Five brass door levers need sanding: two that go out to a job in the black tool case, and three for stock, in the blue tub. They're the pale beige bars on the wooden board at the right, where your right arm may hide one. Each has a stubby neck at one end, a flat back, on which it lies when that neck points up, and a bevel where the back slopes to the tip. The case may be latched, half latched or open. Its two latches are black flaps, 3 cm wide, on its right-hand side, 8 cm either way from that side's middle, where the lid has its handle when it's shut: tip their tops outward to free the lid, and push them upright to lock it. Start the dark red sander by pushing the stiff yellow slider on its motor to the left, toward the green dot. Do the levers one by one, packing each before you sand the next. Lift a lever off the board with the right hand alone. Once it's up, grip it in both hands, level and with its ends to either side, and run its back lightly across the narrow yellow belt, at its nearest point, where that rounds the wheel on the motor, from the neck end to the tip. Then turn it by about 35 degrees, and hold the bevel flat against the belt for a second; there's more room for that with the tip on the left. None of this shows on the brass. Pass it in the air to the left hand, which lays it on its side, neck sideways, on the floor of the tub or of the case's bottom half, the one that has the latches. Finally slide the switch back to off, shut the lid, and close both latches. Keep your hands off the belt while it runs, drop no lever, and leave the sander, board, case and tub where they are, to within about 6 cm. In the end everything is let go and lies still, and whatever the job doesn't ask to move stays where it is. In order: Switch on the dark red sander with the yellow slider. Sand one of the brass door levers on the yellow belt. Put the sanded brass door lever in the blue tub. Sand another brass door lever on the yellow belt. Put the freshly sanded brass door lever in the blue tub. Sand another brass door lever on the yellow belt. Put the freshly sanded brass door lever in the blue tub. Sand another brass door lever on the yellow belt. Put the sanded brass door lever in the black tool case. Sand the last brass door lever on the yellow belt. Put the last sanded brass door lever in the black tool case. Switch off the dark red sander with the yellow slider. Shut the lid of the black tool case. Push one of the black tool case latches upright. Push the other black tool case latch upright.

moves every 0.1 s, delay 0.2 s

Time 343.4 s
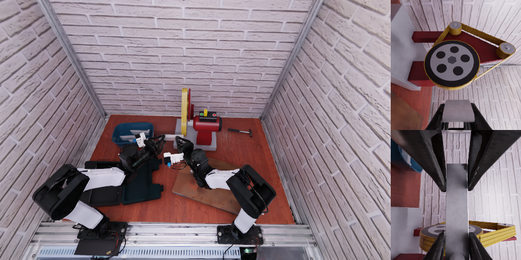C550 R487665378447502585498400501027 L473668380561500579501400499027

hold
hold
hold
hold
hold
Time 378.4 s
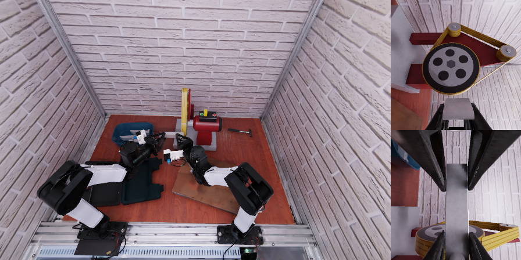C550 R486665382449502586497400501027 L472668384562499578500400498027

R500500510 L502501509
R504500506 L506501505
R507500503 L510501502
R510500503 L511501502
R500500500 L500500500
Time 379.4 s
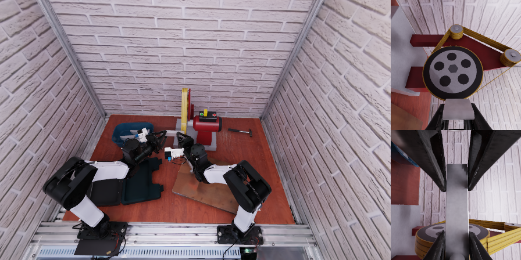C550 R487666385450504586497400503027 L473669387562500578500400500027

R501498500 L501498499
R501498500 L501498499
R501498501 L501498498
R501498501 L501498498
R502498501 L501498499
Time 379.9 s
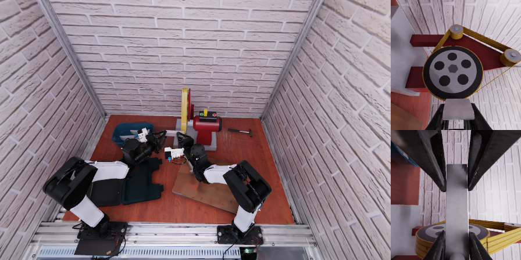C550 R487666385450504586497400503027 L473669387562500578500400500027

R502498501 L501498499
R501498501 L501499499
L501499499
hold
hold
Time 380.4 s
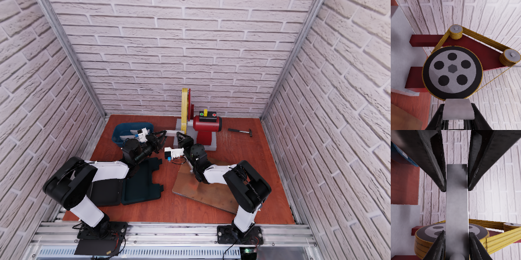C550 R487666385450503587497400502027 L473669387562500578500400500027

hold
hold
hold
hold
hold
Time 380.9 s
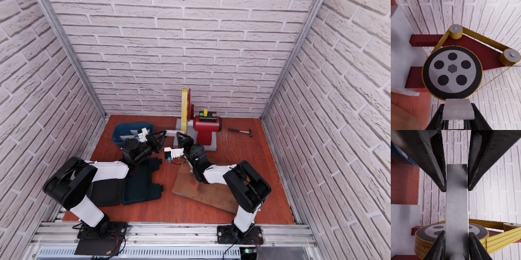C550 R487666385450503587497400502027 L473669387562500578500400499027

hold
hold
hold
hold
hold
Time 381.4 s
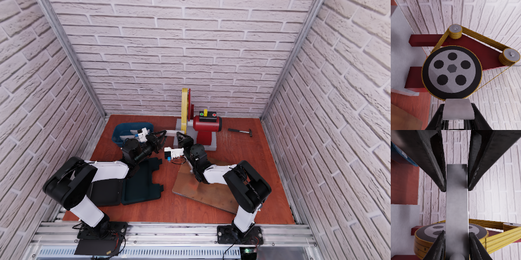C550 R487666385450503587497400502027 L473669387563499578500400499027

hold
hold
hold
hold
hold
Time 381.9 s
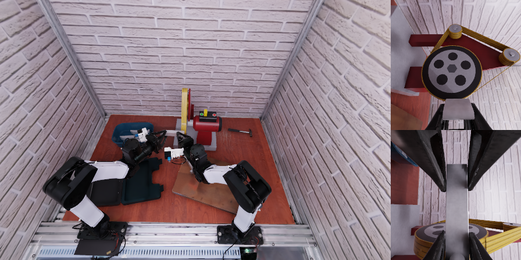C550 R487666385450503587497400502027 L473669387563499578500400499027

hold
hold
hold
hold
hold
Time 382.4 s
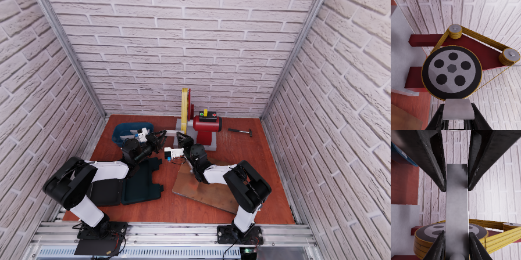C550 R487666385450503587497400502027 L473669387563499578500400499027

hold
hold
hold
hold
hold
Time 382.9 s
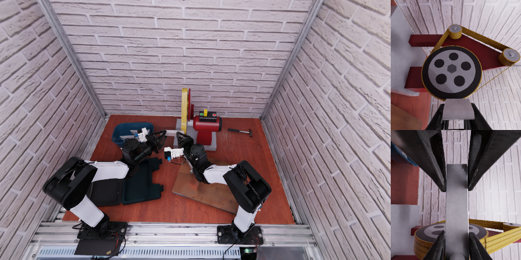C550 R487666385450503587497400502027 L473669387563499578500400499027

hold
hold
hold
hold
hold
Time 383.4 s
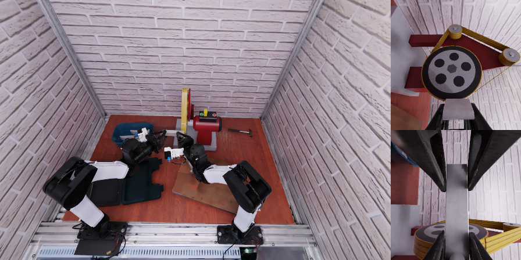C550 R487666385450503587497400502027 L473669387563499578500400499027

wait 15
R503498501 L503498500
R506497502501498500490 L506497501500498499500
R509497502 L509497501
R512497501 L512497501
R500500500500500500490 L500500500500500500500
R500500500 L500500500500500500500
hold
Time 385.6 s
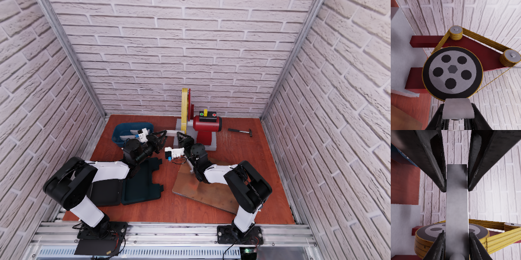C550 R488666385449504586497400503027 L474669387561500579500400500027

hold
hold
hold
hold
hold
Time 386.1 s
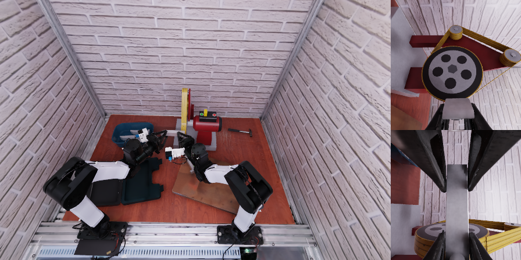C550 R488666385449504586497400503027 L474669387561500579500400499027

hold
hold
hold
hold
hold
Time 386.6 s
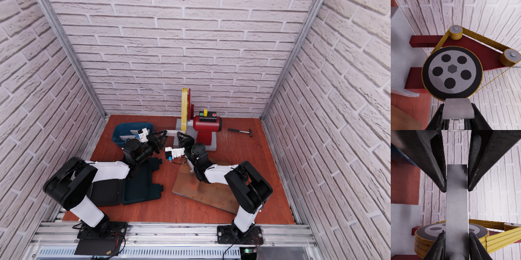C550 R488666385449504586497400503027 L474669387561500579500400499027

hold
hold
hold
hold
hold
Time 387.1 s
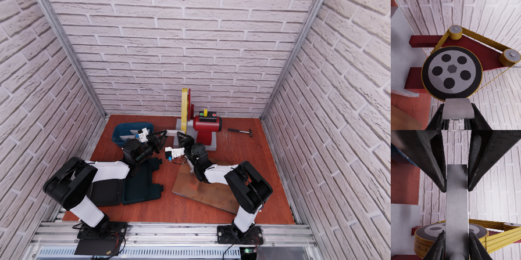C550 R488666385449504586497400503027 L474669387561500579500400499027

hold
hold
hold
hold
hold
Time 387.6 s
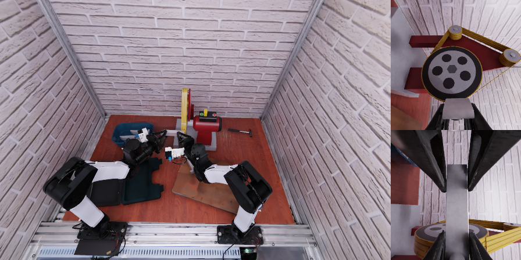C550 R488666385449504586497400503027 L474669387561500579500400499027

hold
hold
hold
hold
hold
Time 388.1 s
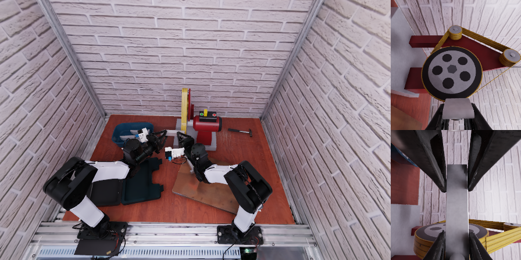C550 R488666385449504586497400503027 L474669387561500579500400499027

hold
hold
hold
hold
hold
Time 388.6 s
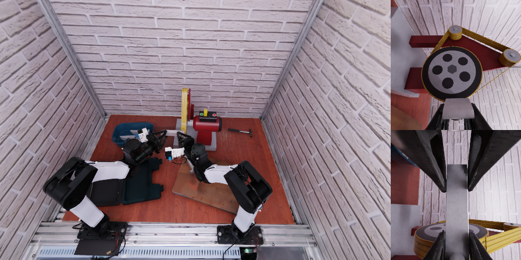C550 R488666385449504586497400503027 L474669387561500579500400499027

hold
hold
hold
hold
hold
